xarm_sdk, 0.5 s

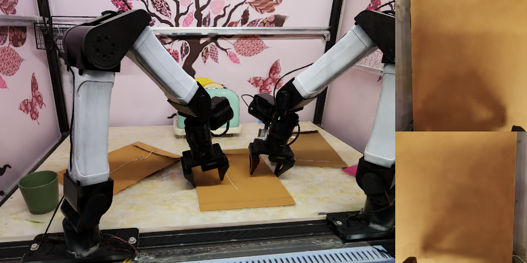R 241 -137 21, 19 16 -97, -6 -98 -18, 72. L 214 35 21, 21 -19 -96, 4 -98 20, 72. Camera -436 137 399, 93 -11 -34, -11 -99 0
right.set_servo_cartesian([240.7, -137.1, 20.6, -169.5, -10.3, -5.7])
right.set_gripper_position(667)
left.set_servo_cartesian([213.8, 35.0, 21.4, 168.3, -11.5, 4.9])
left.set_gripper_position(661)

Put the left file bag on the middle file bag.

right.set_servo_cartesian([242.7, -144.7, 30.5, -168.4, -9.3, -4.9])
right.set_gripper_position(664)
left.set_servo_cartesian([213.0, 52.9, 30.0, 168.5, -9.2, 5.1])
